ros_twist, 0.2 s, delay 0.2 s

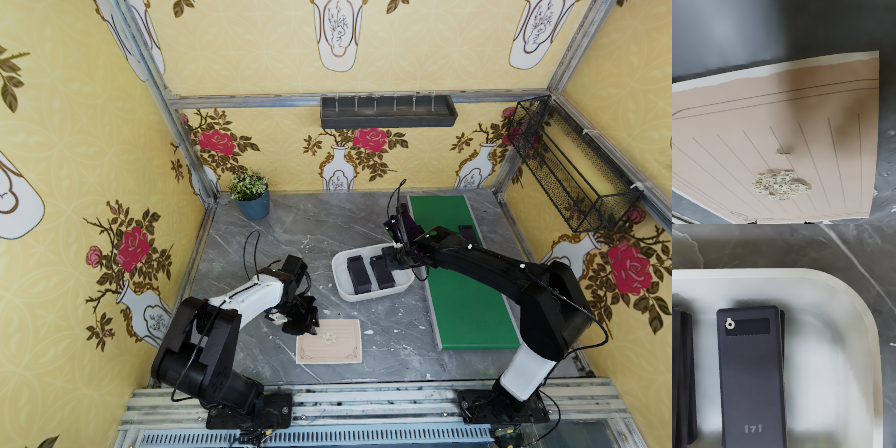R 362 -89 126, 46 8 -88, 17 -99 0, 61. L 192 154 48, -12 -40 -91, 96 -28 -1, 19. Camera -119 85 871, 64 0 -77, -2 -100 -2

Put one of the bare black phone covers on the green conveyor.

right_twist: {linear: {x: -0.052, y: 0.117, z: 0.008}, angular: {x: -0.05, y: -0.01, z: 0.06}}
right_gripper: {position: 0.062}
left_twist: {linear: {x: 0.000, y: 0.000, z: 0.000}, angular: {x: 0.00, y: 0.00, z: 0.00}}
left_gripper: {position: 0.020}
